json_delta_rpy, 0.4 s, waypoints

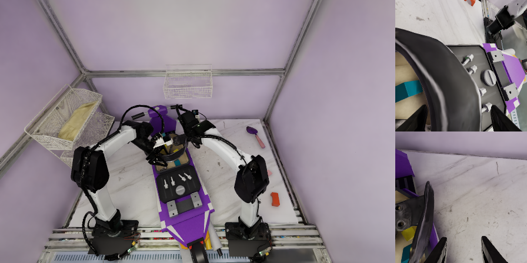R 397 -74 227, 66 -5 -75, 4 -99 10, 40. L 270 81 172, -30 -74 -60, -89 -2 46, 69. Camera -142 -89 869, 65 2 -76, 2 -100 -1

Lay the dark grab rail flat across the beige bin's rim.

{"left": {"position": {"x": 2.1, "y": 0.1, "z": 1.2}, "rotation": {"roll": -0.1, "pitch": -0.3, "yaw": 0.0}, "grip": 0.75}}
